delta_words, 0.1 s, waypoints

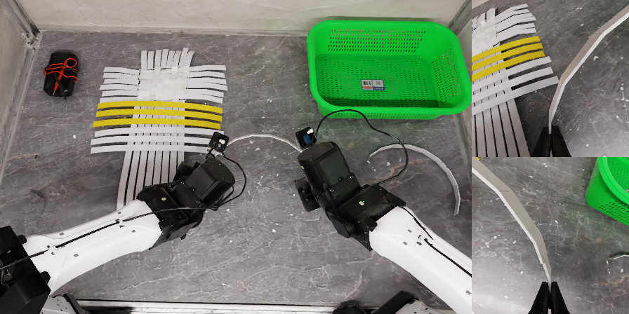R 171 747 290, -2 79 61, 92 -23 33, 1. L -56 770 306, 12 71 69, 92 19 -35, 1. Camera 859, 1 92 40, 100 -1 0

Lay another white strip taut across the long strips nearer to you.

R left 79 up 12 away 39 tipaway 4 ccw 10 tipright 9 close 1 L left 99 up 21 away 28 tipaway 5 cw 8 tipleft 11 close 1
